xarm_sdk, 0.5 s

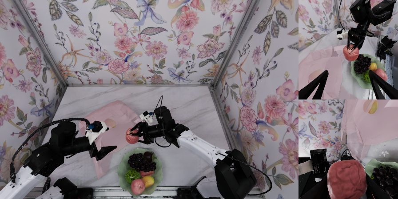R 219 11 203, -2 93 -37, 1 -37 -93, 62. L 181 103 257, 43 -79 -42, -88 -48 1, 93. Camera -127 -62 884, 64 -1 -77, 0 -100 1
right.set_servo_cartesian([219.1, 11.3, 202.9, -111.7, 0.0, 1.4])
right.set_gripper_position(560)
left.set_servo_cartesian([181.1, 103.0, 257.2, 179.2, -64.8, -60.5])
left.set_gripper_position(844)

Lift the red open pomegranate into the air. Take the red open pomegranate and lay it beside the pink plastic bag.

right.set_servo_cartesian([223.3, 19.5, 208.6, -106.1, 1.2, 2.6])
right.set_gripper_position(505)
left.set_servo_cartesian([181.2, 103.0, 257.3, 179.2, -64.9, -60.5])
left.set_gripper_position(850)
